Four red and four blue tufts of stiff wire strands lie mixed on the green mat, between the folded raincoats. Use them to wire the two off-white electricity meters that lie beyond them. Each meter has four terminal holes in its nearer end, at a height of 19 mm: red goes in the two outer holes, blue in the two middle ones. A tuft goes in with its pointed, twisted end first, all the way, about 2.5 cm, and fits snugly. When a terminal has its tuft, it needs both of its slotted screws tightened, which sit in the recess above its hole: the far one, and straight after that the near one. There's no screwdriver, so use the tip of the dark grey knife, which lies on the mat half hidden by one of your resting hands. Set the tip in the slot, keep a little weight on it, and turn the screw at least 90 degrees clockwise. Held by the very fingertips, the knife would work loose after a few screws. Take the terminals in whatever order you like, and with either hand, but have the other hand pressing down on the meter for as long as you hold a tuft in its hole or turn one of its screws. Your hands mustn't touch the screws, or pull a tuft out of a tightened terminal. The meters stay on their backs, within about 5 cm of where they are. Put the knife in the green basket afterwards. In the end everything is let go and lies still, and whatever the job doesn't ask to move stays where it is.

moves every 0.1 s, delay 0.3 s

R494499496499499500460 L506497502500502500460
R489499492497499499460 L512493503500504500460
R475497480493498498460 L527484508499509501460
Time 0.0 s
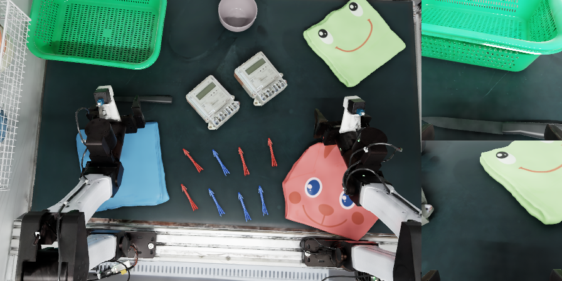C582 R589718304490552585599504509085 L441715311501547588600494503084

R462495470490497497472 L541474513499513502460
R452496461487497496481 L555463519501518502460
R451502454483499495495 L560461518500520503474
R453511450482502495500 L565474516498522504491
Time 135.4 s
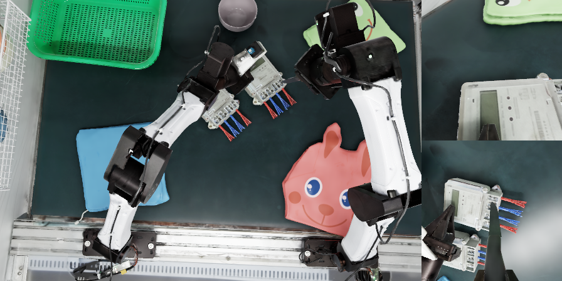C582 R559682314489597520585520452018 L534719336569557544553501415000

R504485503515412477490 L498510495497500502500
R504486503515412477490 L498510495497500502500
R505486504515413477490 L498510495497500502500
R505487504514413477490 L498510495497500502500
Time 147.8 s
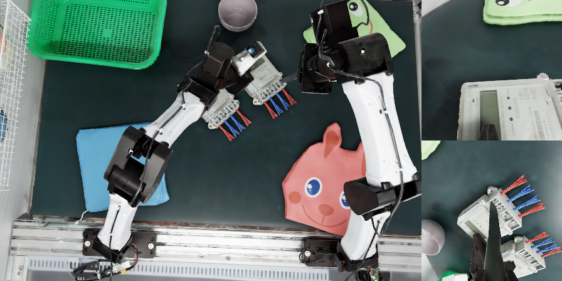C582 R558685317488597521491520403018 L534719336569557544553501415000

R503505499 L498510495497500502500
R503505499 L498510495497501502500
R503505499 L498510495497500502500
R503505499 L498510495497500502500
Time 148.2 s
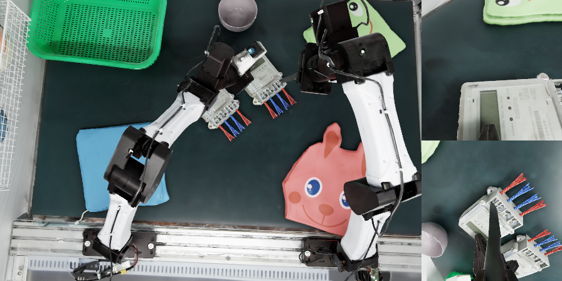C582 R558685317488597521489520403018 L534719336569557544553501415000

R503505499 L498510495497500502500
R503505499 L498510495497500502500
R503505499 L498510495497500502500
R503489495502499499490 L498509495497501502500
R502474491505499500490 L498510495497500502500
R502474491505499500490 L498510495497500502500
R502475491505499500490 L498510495497500502500
R502475491505499500490 L498510495497500502500
R503475492505499500490 L498510495497500502500
R503475492505499501490 L498510495497501502500
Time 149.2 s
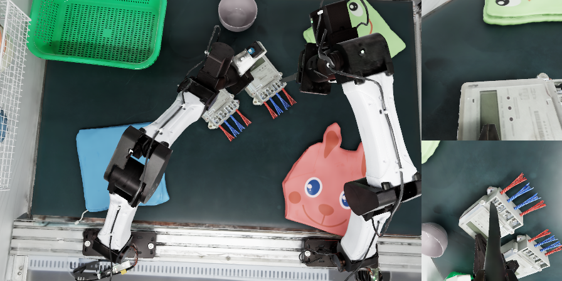C582 R558685317489597522489520403018 L534719336569557544553501415000

R503475492505499501490 L498510495497500502500
R502475493505499501490 L498510495497500502500
R502478495505500501490 L498510495497500502500
R501486497 L498510495497500502500
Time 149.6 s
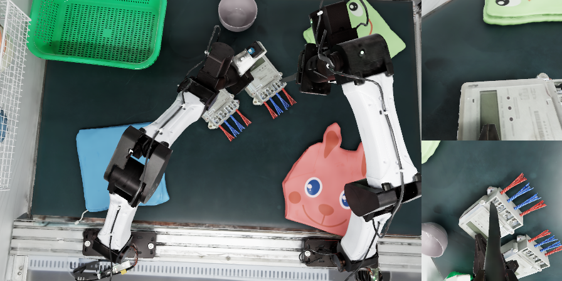C582 R558683316488597523489522403018 L534719336569557544553501415000

R501494499 L498510495497500502500
L498510495497500502500
L498510495497500502500
L498510495497500502500
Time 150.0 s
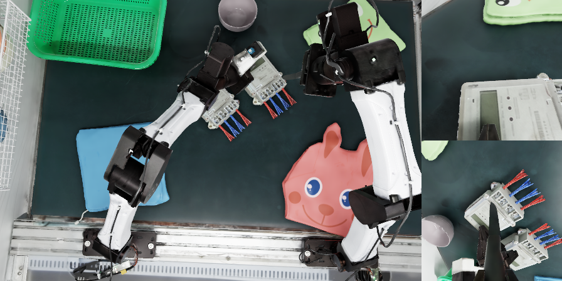C582 R558678315487596526489525404018 L534719336569557544553501415000

L498510495497500502500
L498510495497500502500
L498510495497500502500
L498510495497501502500
L498510495497500502500
R500501501500493498490 L498510495497500502500
R500501500501487496490 L498510495497500502500
R501501500503470491490 L498510495497501502500
R502505499503456486490 L498510495497500502500
R503505499505440481490 L498510495497500502500
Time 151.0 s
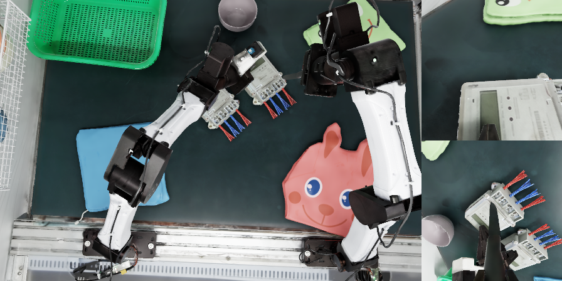C582 R558677315487595527492527404018 L534719336569557544553501415000

R504505499506429478490 L498510495497500502500
R504505500507422476490 L498510495497500502500
R505505501508418476490 L498510495497500502500
R505504501508416475490 L498510495497501502500
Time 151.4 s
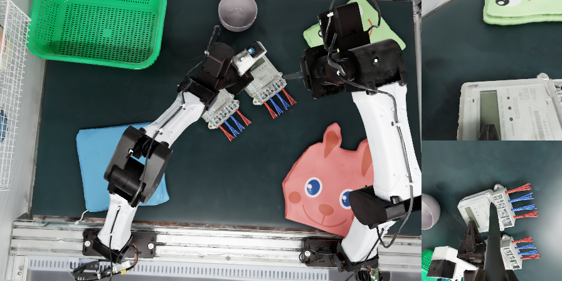C582 R559678314488596525550528418018 L534719336569557544553501415000

R505505501508415475490 L498510495497500502500
R504505501508414475490 L498510495497500502500
R505505502508414475490 L498510495497500502500
R504505502508414475490 L498510495497500502500
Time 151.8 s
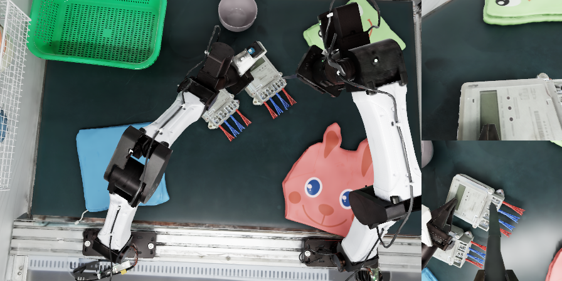C582 R559678314490596525594517472018 L534719336569557544553501415000

R504505502508414476490 L498510495497500502500
R504505502508414476490 L498510495497501502500
R503506502508414476490 L498510495497501502500
R502506502507420478490 L498510495497500502500
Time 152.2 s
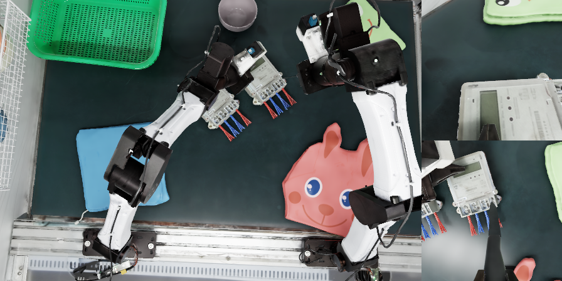C582 R559678315491596525585494552018 L534719336569557544553501415000

R501506502506426480490 L498510495497500502500
R501504502505443485490 L498510495497500502500
R501504502503457489490 L498510495497500502500
R500507503501474494490 L498510495497500502500
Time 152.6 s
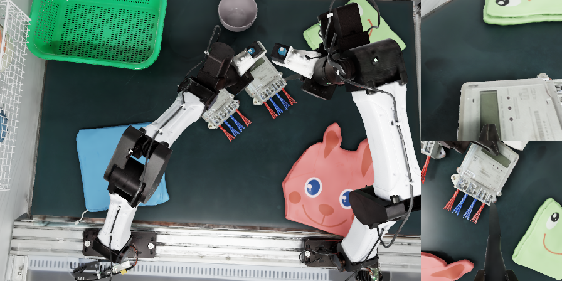C582 R560678315493596526513475596018 L534719336569557544553501415000

R499511504499485497490 L498510495497501502500
R499514505497492499490 L498510495497500502500
R499517506496496500490 L498510495497500502500
R498518506496497501490 L498510495497500502500
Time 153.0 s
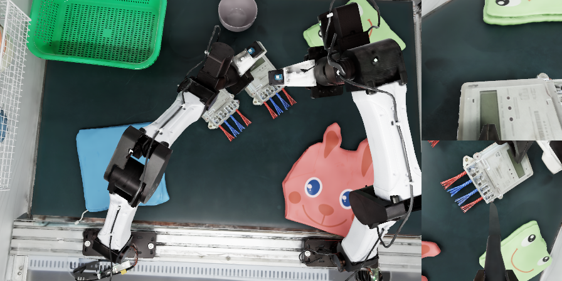C582 R560678315493596526485473595018 L534719336569557544553501415000

R499518505495498501490 L498510495497501502500
R499515504496499501490 L498510495497500502500
R499514503496499501490 L498510495497500502500
R500512502497500502490 L498510495497500502500
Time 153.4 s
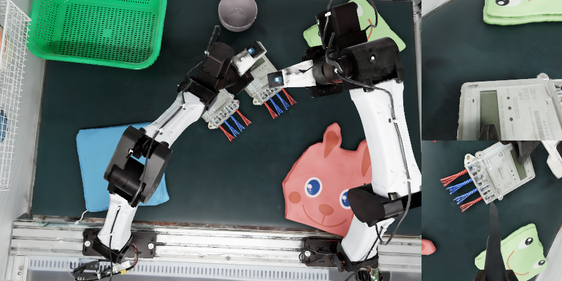C582 R560680315494597525483474595018 L534719336569557544553501415000

R500512502497500502490 L498510495497500502500
R500512502497500502490 L498510495497500502500
R500511501497500502490 L498510495497501502500
R499509501497500502490 L498510495497501502500
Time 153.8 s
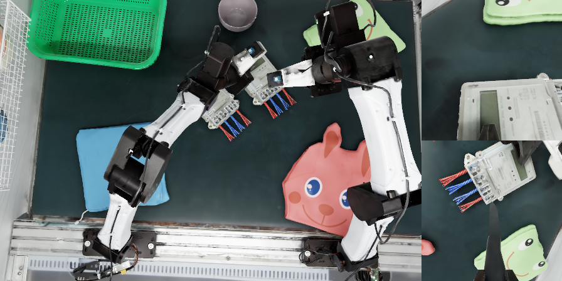C582 R560681316494597525482474595018 L534719336569557544553501415000

R499508501497499501490 L498510495497500502500
R498506500 L498510495497500502500
R498503500 L498510496497500502500
R498498500 L498510495497500502500
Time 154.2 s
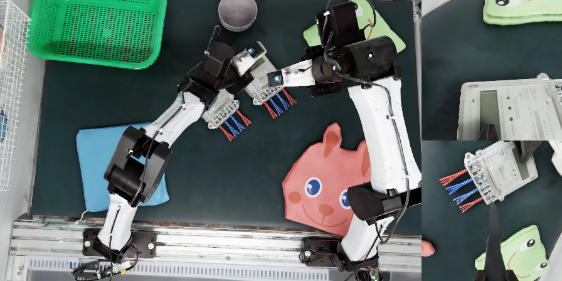C582 R560683316493597523483476596018 L534719336569557544553501415000

R499497500 L498510495497500502500
R500498500 L498510495497500502500
L498510495497500502500
L498510495497501502500
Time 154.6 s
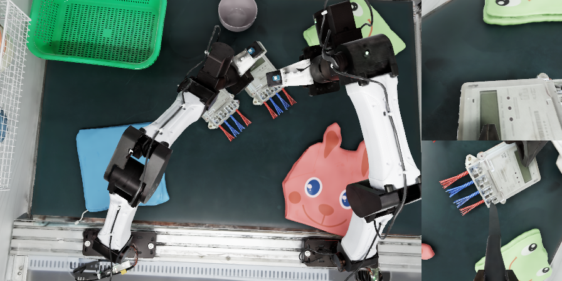C582 R559683317492597523482476595018 L534719336569557544553501415000

R501501499 L498510495497500502500
R500503499499501500490 L498510495497500502500
R500505500 L498510495497500502500
R500507500498501500490 L498510495497501502500
R500507500 L498510495497500502500
R500507500 L498510495497500502500
R500506500 L498510495497500502500
R501505500 L498510495497501502500
R501504500 L498509495497500502500
R501504500 L498510495497500502500
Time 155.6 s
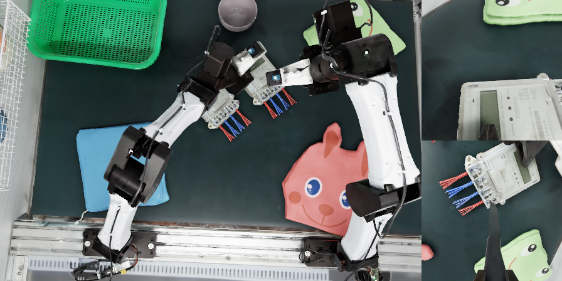C582 R559684317492597522482477596018 L534719336569557544553501415000

R500504500 L498510495497500502500
R500503499 L498510495497501502500
R500502499 L498510495497500502500
R500502499 L498510495497500502500
L498510495497500502500
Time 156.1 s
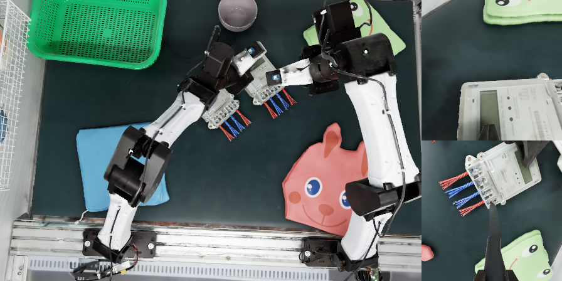C582 R559685317492597522482477596018 L534719336569557544553501415000

L498510495497500502500
L498509495497500502500
L498510495497500502500
L498510495497500502500
L498510495497501502500
R501503500498508501490 L498510495497501502500
R502505501497517503490 L498510495497500502500
R503506501495537507490 L498510495497500502500
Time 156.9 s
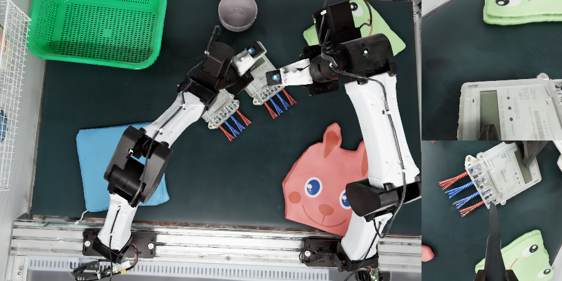C582 R559685317492597522483477596018 L534719336569557544553501415000

R504506501493553511490 L498510495497500502500
R504506500492566514490 L498510495497500502500
R504506499491573515490 L498510495497500502500
R503506498491577516490 L498510495497501502500
